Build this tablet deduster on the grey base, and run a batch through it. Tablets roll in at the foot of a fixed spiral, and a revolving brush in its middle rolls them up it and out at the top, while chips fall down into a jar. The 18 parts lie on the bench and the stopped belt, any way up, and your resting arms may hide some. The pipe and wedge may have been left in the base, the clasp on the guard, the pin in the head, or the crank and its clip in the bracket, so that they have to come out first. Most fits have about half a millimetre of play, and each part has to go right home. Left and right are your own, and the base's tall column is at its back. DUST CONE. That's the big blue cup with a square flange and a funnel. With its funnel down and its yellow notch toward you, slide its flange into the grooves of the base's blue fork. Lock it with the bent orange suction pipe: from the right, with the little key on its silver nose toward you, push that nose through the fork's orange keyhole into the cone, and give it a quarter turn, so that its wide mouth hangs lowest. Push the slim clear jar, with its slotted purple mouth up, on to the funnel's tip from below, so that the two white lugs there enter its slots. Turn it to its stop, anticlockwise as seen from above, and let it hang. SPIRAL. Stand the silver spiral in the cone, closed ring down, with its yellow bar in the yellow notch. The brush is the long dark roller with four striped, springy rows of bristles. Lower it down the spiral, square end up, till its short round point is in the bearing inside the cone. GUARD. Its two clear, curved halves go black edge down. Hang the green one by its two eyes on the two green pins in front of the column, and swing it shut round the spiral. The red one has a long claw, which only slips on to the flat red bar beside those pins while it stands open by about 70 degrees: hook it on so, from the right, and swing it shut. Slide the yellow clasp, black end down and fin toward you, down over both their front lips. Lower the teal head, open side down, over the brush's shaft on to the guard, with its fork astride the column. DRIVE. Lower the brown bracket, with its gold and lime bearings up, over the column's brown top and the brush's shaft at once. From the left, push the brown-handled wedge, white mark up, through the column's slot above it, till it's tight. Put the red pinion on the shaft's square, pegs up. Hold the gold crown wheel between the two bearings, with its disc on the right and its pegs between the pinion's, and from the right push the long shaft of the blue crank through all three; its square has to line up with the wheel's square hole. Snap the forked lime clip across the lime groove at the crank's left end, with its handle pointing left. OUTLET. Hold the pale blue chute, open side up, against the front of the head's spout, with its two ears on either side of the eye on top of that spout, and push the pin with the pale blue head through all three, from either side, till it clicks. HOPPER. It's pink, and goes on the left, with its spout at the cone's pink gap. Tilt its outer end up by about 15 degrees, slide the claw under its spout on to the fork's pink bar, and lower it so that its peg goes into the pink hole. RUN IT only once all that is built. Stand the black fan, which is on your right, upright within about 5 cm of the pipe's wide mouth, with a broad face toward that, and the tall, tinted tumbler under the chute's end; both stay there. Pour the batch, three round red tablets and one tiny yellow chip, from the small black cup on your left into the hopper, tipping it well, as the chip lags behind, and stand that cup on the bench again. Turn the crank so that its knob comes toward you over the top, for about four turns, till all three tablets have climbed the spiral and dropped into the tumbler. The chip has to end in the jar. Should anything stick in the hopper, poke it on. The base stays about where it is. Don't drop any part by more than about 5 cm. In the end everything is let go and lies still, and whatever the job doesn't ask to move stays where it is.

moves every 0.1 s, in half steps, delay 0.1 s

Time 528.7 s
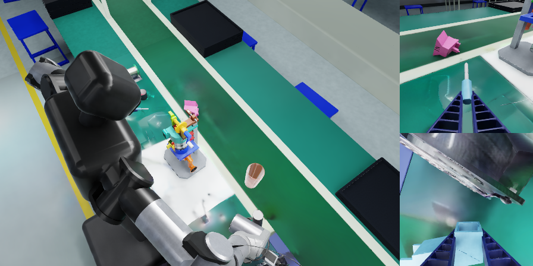C558 R547792285516598487445498417032e503675265 L418776458597524495496496400012e339695442

R463510568508500520490 L537450490500522490490
R483504539504502511490 L523468497499514494490
R484506537504502511490 L522470495499514496490
R472508551507502516490 L527464488499518494490
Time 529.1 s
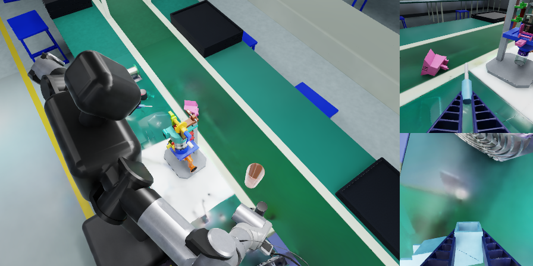C558 R540793294504599490444494417032e505678268 L423768456597519483484495401012e342692446

R465510568508502518490 L537452490500522490490
R483504539504502511490 L522472493499514494490
R481504539506502511490 L521472490501514496490
R471504549507502516490 L524468483500520498490
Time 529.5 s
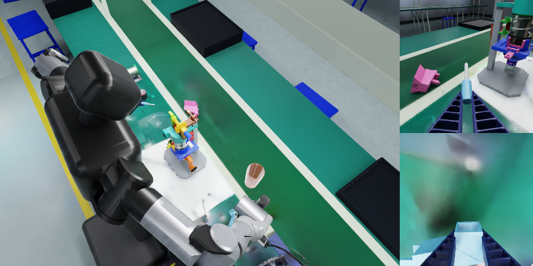C558 R533795306491600496444492418032e507683273 L429760454594514470470496405012e346689451

R464506564508502520490 L532456483499522496490
R464504560508504520490 L532460476500524498490
R460502559510504519490 L532464468502526498490
R464500552511504517490 L529466471502522498490
